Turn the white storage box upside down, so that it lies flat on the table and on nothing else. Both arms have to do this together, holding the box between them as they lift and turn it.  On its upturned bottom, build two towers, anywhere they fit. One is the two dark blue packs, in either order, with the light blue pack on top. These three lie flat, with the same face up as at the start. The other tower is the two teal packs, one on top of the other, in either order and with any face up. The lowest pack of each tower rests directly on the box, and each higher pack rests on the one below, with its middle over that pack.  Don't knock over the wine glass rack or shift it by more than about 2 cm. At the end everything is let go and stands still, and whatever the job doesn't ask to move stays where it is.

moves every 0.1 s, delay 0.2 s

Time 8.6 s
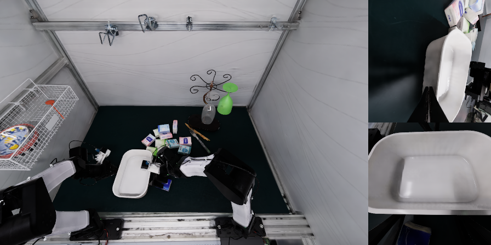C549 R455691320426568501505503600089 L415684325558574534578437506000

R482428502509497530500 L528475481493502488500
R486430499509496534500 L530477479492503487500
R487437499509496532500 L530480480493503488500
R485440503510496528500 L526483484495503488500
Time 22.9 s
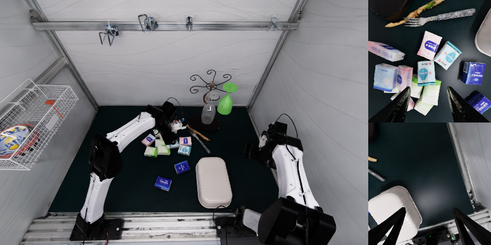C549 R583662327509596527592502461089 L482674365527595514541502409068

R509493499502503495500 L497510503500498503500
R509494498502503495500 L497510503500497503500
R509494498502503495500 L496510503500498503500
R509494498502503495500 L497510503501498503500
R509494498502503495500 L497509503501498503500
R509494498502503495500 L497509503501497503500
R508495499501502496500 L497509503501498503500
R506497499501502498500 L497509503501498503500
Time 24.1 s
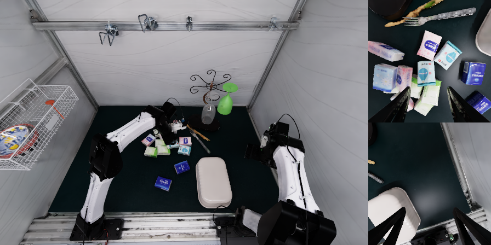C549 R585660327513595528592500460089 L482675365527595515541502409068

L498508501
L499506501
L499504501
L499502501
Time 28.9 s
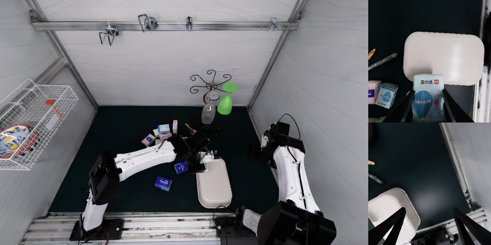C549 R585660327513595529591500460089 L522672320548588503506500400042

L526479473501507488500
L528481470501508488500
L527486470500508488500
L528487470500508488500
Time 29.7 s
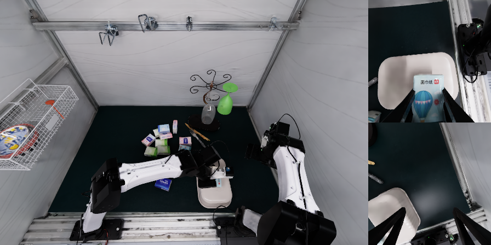C549 R585660327513595529591500460089 L535673303558581496491501400042

L509505496499501495500
L508506495499501496500
L506509495499501497500
L504510494
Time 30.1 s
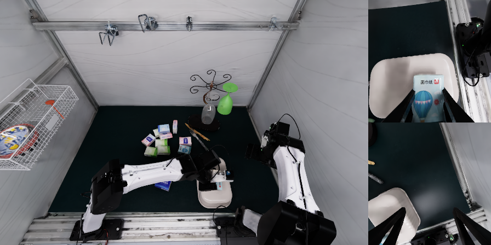C549 R585660327513595529591500460089 L535675303560580496490502400042

L504510494498501499500
L503509494
L504508494
L504505494
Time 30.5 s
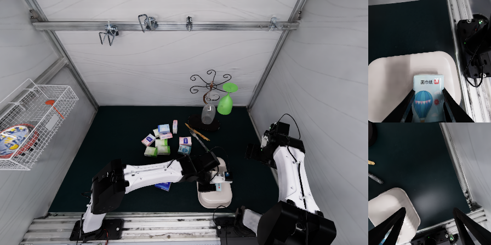C549 R585660327513595529591500460089 L535679302559581495490501400042

L504503495
L504502495
L504502495
L504502495
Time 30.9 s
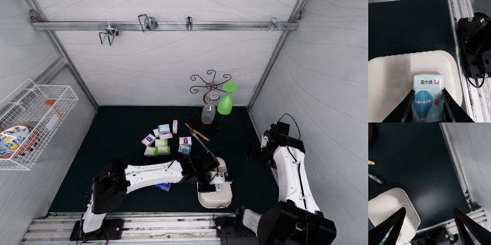C549 R585660327513595529591500460089 L535679302559581495490501400042

L504502495
L503502495
L503502495
L503502495
L503502495
L503502495
L503501495
L503501495
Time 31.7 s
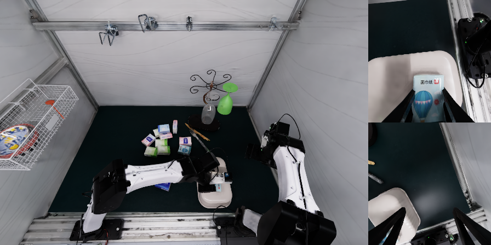C549 R585660327513595529591500460089 L535680302559580495490501400042

L502501496
L501501496
L500502497
L500502497
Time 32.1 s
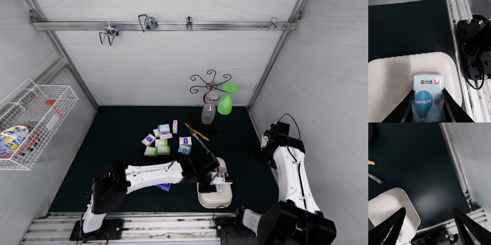C549 R585660327513595529591500460089 L536679302560580495490501401042

L500501497
L500501497
L500501497
L500501497
L500501497
L500501497
L500501498
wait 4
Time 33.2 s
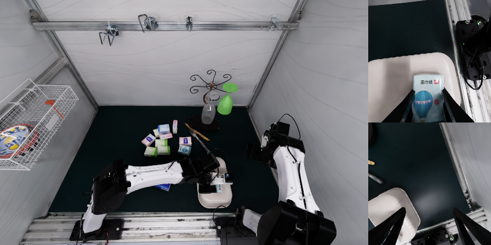C549 R585660327513595529591500460089 L536679301561579494490500401042

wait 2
L499501501500499501528
L499501501500499501528
L499501501500499501517
hold
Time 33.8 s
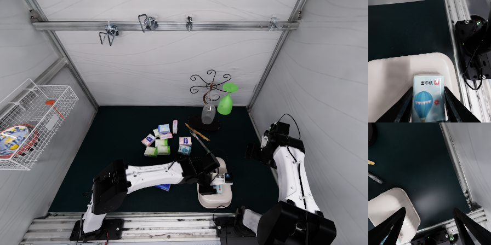C549 R585660327513595529591500460089 L536680301560579494490500401069

hold
hold
L492487500499499504520
L484474498498499506520
L482454506499493505511
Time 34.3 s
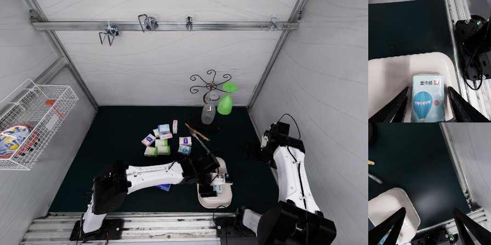C549 R585660327513595529591500460089 L535680300559580493490499401078

L482438515500488502500
L482441527501480500500
L481452535502475499500
L476472540501471501500
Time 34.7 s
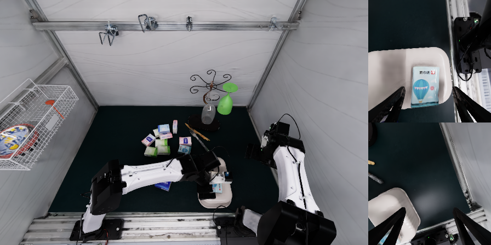C549 R585660327513595529591500460089 L532671301554584494497495400088

L474485540500470504500
L473489538500470504500
L472489537501470503500
L472488537502470502500
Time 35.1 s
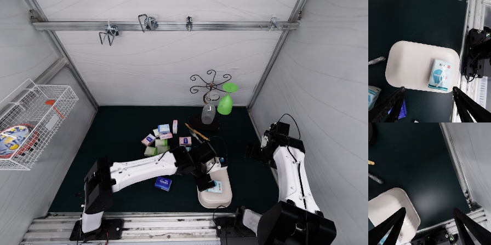C549 R585660327513595529591500460089 L526669311550586506523494403088

L470487538502470502500
L470487538502469501500
L470487538503469501500
L470487537503469501500
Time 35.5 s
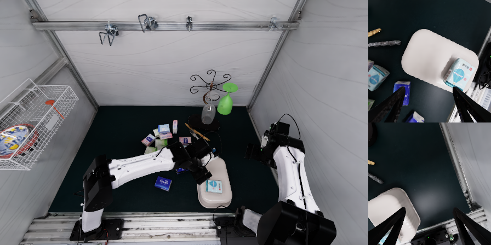C549 R585660327513595529591500460089 L519670320543588517549493413088

L470487537504470501500
L469487537504470501500
L469488538505469501500
L469489538505469500500
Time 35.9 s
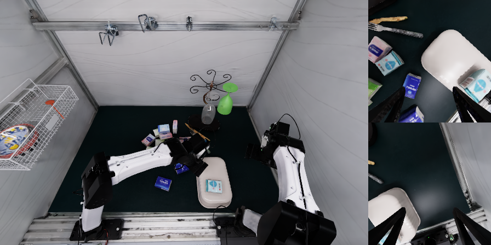C549 R585660327513595529591500460089 L512671330534590528571495430088

L470489539506469500500
L472490540507470499500
L473491541508470499500
L480499539507475499500
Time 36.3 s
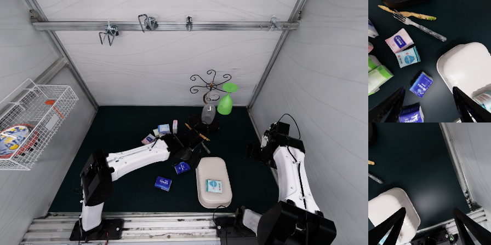C549 R585660327513595529591500460089 L505671339525589537588496452088

L485506536507480500500
L490509532506485500500
L493506529506488499500
L496498524507491499500
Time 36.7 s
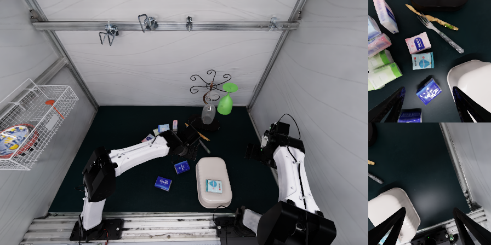C549 R585660327513595529591500460089 L500675347516589543595497470088

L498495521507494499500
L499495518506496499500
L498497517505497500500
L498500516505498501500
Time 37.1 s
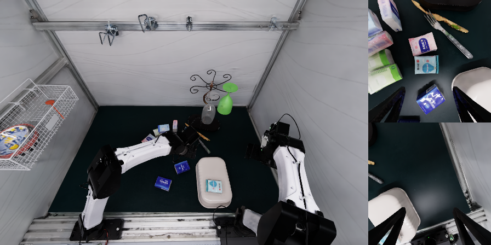C549 R585660327513595529591500460089 L500678350514589544597497475088

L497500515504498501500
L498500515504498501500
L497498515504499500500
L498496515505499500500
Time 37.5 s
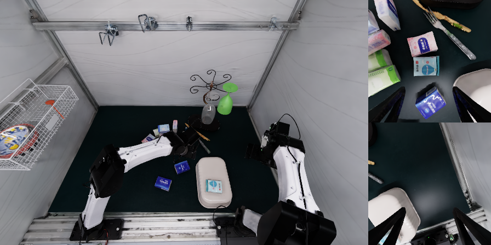C549 R585660327513595529591500460089 L500681350513589543597498475088

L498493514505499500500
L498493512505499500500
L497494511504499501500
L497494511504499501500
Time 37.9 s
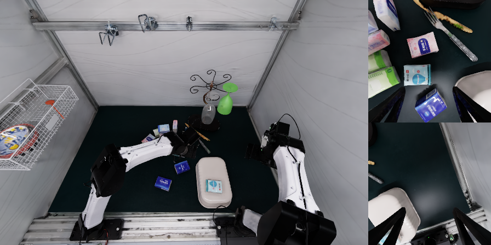C549 R585660327513595529591500460089 L500682351513589544597498476088

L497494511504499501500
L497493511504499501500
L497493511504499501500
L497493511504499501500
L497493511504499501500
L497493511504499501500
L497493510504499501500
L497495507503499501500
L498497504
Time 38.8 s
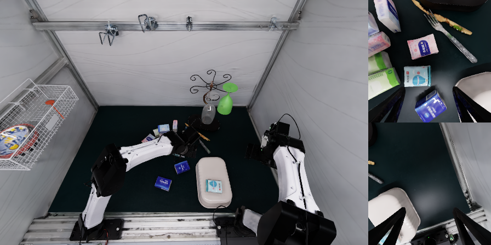C549 R585660327513595529591500460089 L500681353513588546597498476088

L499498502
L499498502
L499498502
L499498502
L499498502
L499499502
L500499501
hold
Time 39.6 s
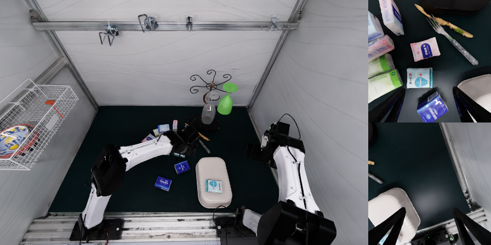C549 R585660327513595529591500460089 L499681354512588547597499477088

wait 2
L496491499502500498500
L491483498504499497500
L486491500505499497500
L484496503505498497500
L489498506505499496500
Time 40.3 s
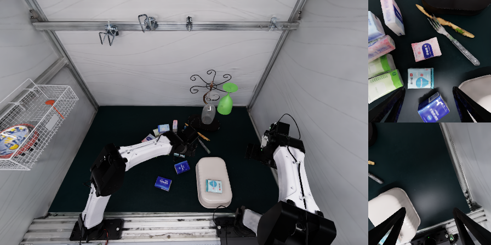C549 R585660327513595529591500460089 L497681353511587548597500477088

L495502506503499497500
L499502504502500497500
L501501503
L499505501501500499500
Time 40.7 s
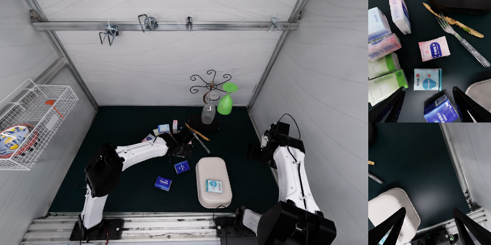C549 R585660327513595529591500460089 L494683355512586550598499479088

L498508499
L497511498499500501500
L495514498
L494515497497500503500
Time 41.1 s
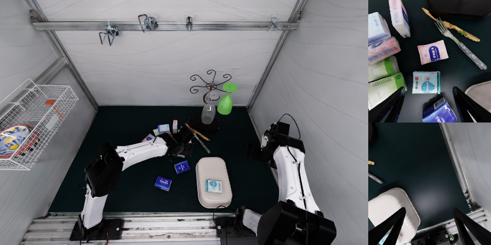C549 R585660327513595529591500460089 L495683357513585551598498479088

L494514497497500503500
L495512497498500502500
L497508496
L497506496
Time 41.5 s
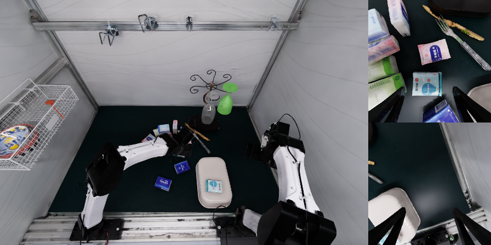C549 R585660327513595529591500460089 L494686357512585551598499479088

L497506496
L497506496
L497506496
L497506496
L497505497
L498503498
hold
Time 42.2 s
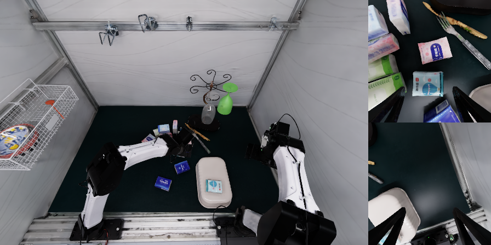C549 R585660327513595529591500460089 L494687356511586550598500479088

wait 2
L501508501499501500500
L502516503
L503525506498501501500
L503532508
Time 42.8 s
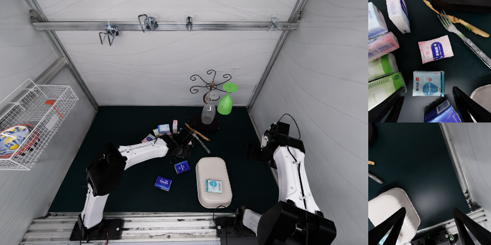C549 R585660327513595529591500460089 L494688357511586550598500479088

L502528507
L504518507
L506505505
L504501502
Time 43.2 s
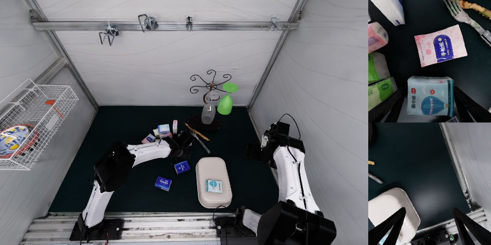C549 R585660327513595529591500460089 L493697358509587549598502478088

L503501500500501499468
L503501500499501499468
L503501499499501499482
L503502499499501499494
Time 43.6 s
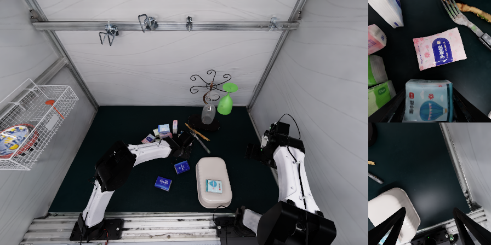C549 R585660327513595529591500460089 L494697359510586549598501478062

L503502499499501499495
L503501499499501499495
L498491495497500501504
L493481491495500504500
L492458489494500504500
L493436489495500504500
L504417486498501500500
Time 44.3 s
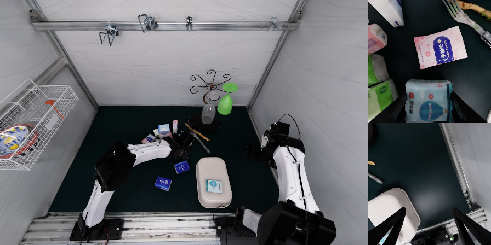C549 R585660327513595529591500460089 L492696358506588546597505478062

L505431487
L508433481500501498500
L513453472499502499500
L521459467500503499500
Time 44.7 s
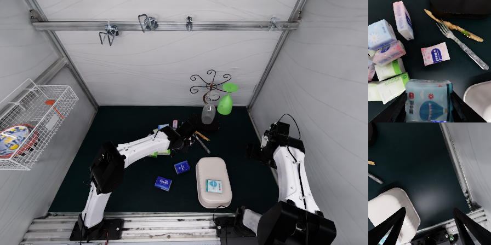C549 R585660327513595529591500460089 L494676357508588547597504477062

L525463464501504498500
L518468472501502498500
L518472474502502497500
L519477472502502497500
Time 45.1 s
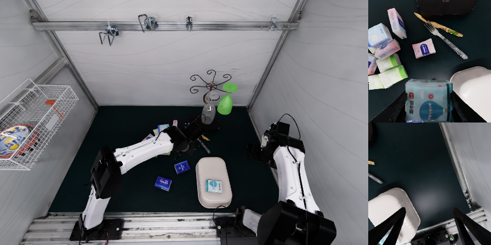C549 R585660327513595529591500460089 L503669347511588546595503470062

L523480467502503497500
L521480472502502497500
L522481471502502497500
L521484471502502497500
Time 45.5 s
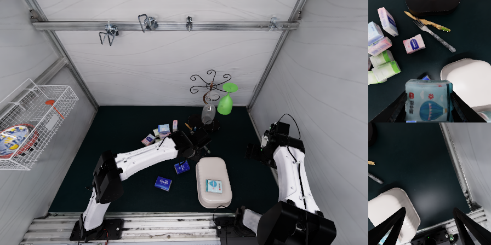C549 R585660327513595529591500460089 L510667338514588546594503465062

L522488467501503499500
L518492472
L520494471500503500500
L519497470500503501500
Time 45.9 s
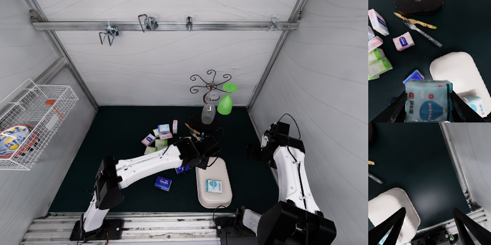C549 R585660327513595529591500460089 L517663329519587546592501460062

L522499465500503501500
L517498471
L519497471500503500500
L521497472501503499500
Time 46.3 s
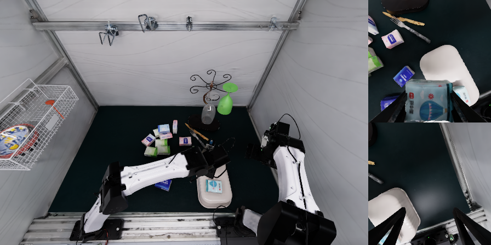C549 R585660327513595529591500460089 L525664319522586545589501455062

L526497470501503498500
L521498474501503499500
L518505477501502499500
L513510484501501499500
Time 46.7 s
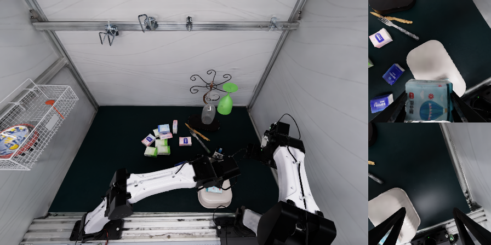C549 R585660327513595529591500460089 L533663310526586545587500450062

L513512488501501498500
L510515493
L507517493
L504516494
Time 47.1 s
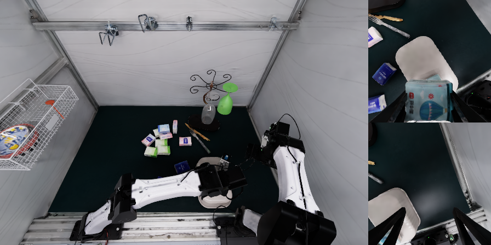C549 R585660327513595529591500460089 L536667307528585545585499448062

L504510496
L503506497500499498500
L502503497500499499500
L500504496
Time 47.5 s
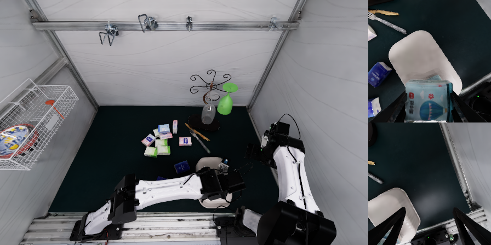C549 R585660327513595529591500460089 L536672306527586544585500448062

L499505496500499500500
L498505496
L500499496
L500498496
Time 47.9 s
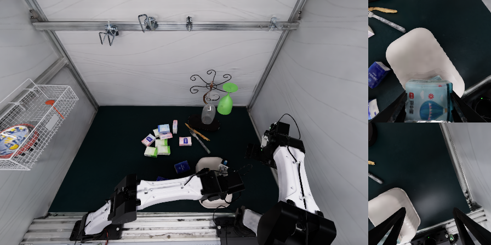C549 R585660327513595529591500460089 L536674306526586544585501448062

L500498496
L500498496
L500498496
L500498496
L500498496
L500498496
L500498497
L500498497
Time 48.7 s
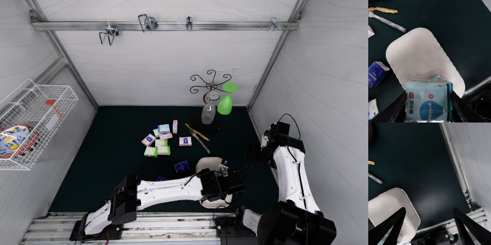C549 R585660327513595529591500460089 L536674306526585545586501448062

L500498497
L500498497
L500498497
L500498497
L500498497
L500498497
L499499497
L499499498
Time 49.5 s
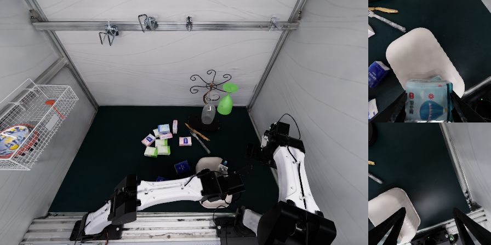C549 R585660327513595529591500460089 L536674306526585545586501449062

L499499499
hold
hold
L499498499
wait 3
L499498499500500501527
L499499499500500501527
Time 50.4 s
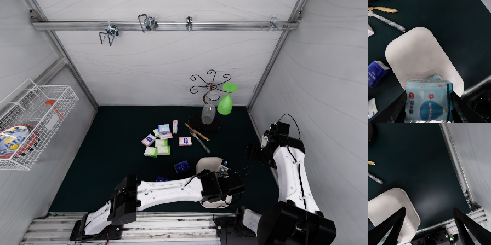C549 R585660327513595529591500460089 L536674305526585545586501449062

L499498500500500500517
L500498502
L500498503
L500498503
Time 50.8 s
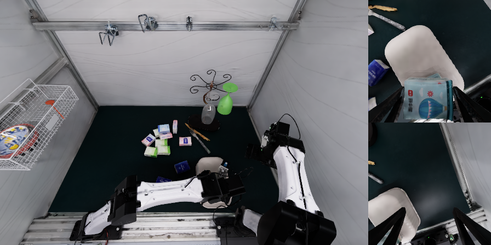C549 R585660327513595529591500460089 L536675304526586545586501448088

L493485500499499503500
L485472498499499506500
L486471498499499505500
L489469502500499502500
L490469505501498500500
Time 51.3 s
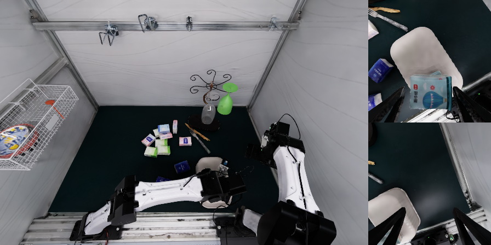C549 R585660327513595529591500460089 L534668304525586544586502449088

L494459509502497497500
R492501499500496500491 L491464523504494493500
R485502497500492500491 L484477535505492492500
R482502496500491500495 L480491539505491494500
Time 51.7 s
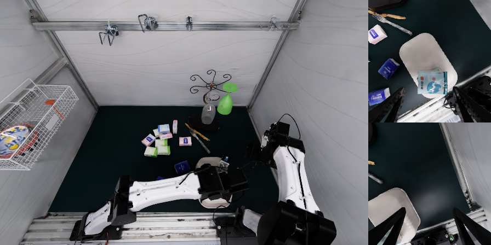C549 R585660327513595529591500460085 L534659304527585545586500449088

R474505494500488500500 L480493543506490494500
R469507493499486500500 L482491542507491493500
R465508492499484500500 L478492541506491494500
R473506493499487500500 L483490534506493495500
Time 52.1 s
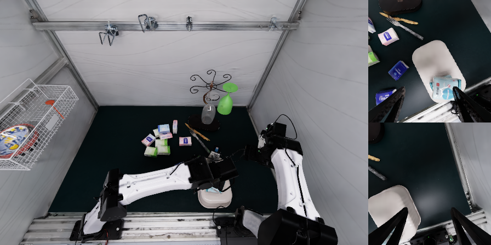C549 R579660326511594531595500468081 L525660315522584549591500458088

R474507492499487500500 L483489536506493495500
R472508492499487500500 L480492536507493496500
R466509491498484501500 L474495539507492497500
R473507493499488501500 L479493534506493497500
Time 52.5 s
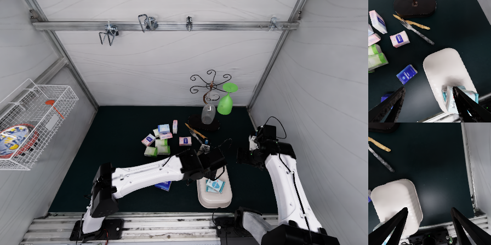C549 R571660325507594534598499481081 L518661324520583552594499465088

R474506493499488500500 L481491536507493497500
R472508491499487500500 L480491536507494497500
R467508491499485500500 L474494539507493498500
R476507492499489500500 L478493534506494498500
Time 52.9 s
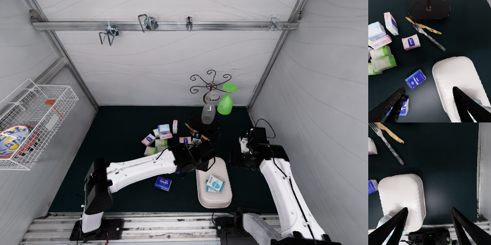C549 R561661324502594535600500496081 L510662333516581556596499473088

R476507494500490500500 L479492535507494498500
R474507494500489500500 L478492535507494498500
R467507493500487500500 L473494539507492498500
R476506495500491500500 L478492534507493498500
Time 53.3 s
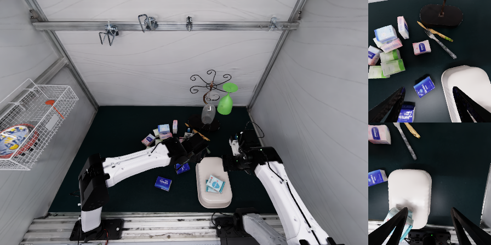C549 R553662322497594535599500511081 L502664342512580559598500480088

R476506496501491500500 L477492535507493499500
R475506496501490500500 L477492535507494499500
R468506495502487500500 L473494539507493499500
R476506496501490500500 L477493533506494499500
